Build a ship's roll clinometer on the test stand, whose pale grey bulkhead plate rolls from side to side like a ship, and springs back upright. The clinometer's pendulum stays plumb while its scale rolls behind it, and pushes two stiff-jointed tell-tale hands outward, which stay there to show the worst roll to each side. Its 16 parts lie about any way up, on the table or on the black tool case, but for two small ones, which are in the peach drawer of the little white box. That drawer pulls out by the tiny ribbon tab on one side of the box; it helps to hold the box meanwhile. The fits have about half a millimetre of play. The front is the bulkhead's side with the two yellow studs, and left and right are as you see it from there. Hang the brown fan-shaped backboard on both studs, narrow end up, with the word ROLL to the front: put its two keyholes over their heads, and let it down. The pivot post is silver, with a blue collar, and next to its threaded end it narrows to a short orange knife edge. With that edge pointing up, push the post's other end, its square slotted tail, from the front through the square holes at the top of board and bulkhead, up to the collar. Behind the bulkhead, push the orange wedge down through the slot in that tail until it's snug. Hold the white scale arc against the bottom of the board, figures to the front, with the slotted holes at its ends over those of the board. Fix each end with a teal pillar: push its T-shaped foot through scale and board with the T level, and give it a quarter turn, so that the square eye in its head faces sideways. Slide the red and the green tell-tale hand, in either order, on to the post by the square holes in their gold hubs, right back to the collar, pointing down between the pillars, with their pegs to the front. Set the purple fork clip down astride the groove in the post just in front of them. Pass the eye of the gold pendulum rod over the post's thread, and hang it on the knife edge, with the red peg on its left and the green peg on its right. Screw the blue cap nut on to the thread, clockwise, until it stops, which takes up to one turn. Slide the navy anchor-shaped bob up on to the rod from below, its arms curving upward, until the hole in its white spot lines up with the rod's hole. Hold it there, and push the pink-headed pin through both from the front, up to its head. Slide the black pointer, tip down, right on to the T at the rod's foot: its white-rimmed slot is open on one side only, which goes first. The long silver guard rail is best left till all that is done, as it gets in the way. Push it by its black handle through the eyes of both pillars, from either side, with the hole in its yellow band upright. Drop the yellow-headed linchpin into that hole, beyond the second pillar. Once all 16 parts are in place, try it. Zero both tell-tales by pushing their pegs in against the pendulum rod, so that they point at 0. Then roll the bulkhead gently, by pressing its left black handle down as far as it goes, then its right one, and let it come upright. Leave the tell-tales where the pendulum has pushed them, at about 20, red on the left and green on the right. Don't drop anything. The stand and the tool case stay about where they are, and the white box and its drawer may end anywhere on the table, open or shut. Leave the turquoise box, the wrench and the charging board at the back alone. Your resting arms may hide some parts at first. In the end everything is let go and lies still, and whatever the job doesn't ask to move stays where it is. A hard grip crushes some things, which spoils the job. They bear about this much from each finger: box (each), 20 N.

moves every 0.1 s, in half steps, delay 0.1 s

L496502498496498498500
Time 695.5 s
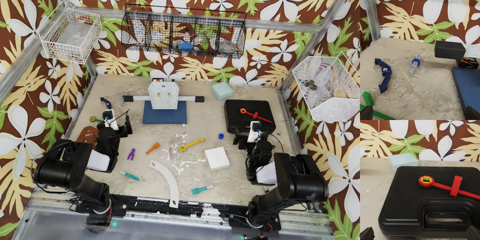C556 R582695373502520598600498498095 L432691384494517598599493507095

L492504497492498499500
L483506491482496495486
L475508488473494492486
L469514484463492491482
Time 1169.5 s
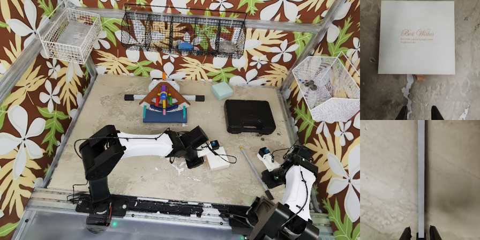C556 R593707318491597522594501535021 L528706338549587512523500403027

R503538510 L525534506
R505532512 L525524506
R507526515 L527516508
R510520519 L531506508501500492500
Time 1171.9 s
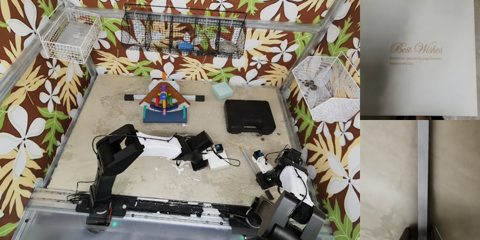C556 R593719321491597523594501535021 L534717340549586512523500403027

R502500500500500498495 L498500500498500500495
R502500500500500498495 L498500500500500500495
R502500500500500498494 L498500500500500500494
R502500500500500498494 L498500500500500500494
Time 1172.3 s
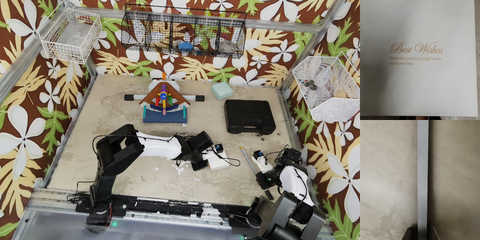C556 R593719321491597522594501535016 L534717340549586512523500403021

R502500500500500498494 L498500500500500500494
R502500500500500498495 L498500500500500500494
R502500500500500498495 L498500500500500500494
L498500500500500500495
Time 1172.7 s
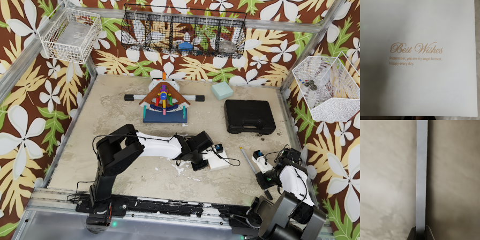C556 R593719321491597522594501535008 L534717340549586512523500403012

hold
hold
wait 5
R502492498 L496502500
R504482496 L492502503
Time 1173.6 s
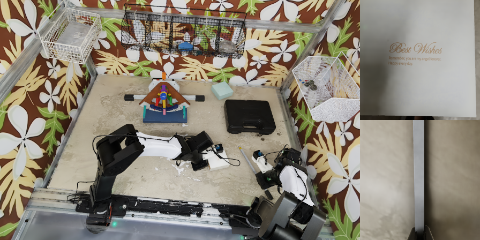C556 R593719321492597522594500535008 L534717340549586512523500403011

R498468502500494502500 L484504499
R493452511500488502500 L476504496
R483450541502474502500 L465504491
R473458566502462502500 L455506490
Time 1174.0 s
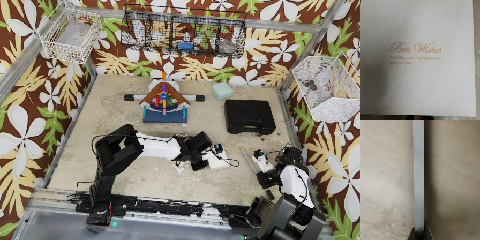C556 R593715323493597522593498538008 L534717340551585513523501403011

R464476579500454504500 L449504486496500506500
R465484585500454504500 L447504486496502506500
R478484572504466502500 L455504488496502506500
R478480580508464501500 L457502489496502506500
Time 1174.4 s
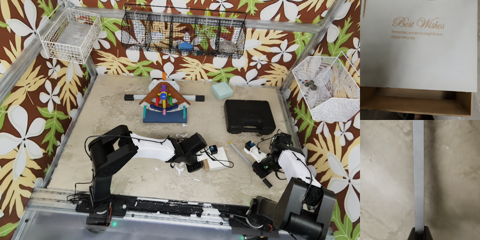C556 R587714333487598516581502558008 L528717339551585513524501403011

R475480584508460501500 L457500487498502504500
R478484572506464502500 L459500487
R472484577506462504500 L455500488
R470484577504460504500 L455500488
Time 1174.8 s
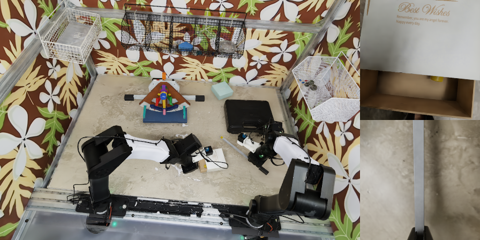C556 R584713344485598515570500571008 L523717337550585513524501403011

R475486562504466504500 L463500489
R472490556502466506500 L463500489498504504500
R474492548502468506500 L467500491498504504500
R472494552500468506500 L465500489496504504500
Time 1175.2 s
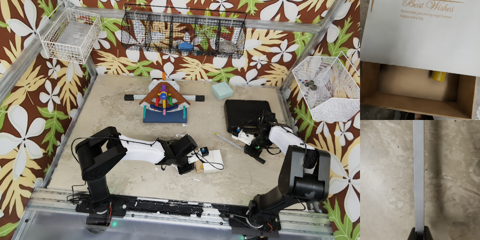C556 R582713354484598513558499581008 L519717337550585513524501403011

R475492536500474506500 L471500490496502504500
R480500526501482508500 L471500490
R483506517501486508500 L469500488
R481510518501488508500 L467500489
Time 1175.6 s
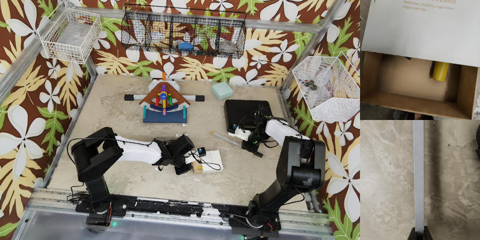C556 R580715358483598511551499586008 L516717336550585513525501403011

R482508522501488508500 L471500488
R482506520503490508500 L477500490
R485506517503492508500 L479500490
R485506513503494508500 L479500492
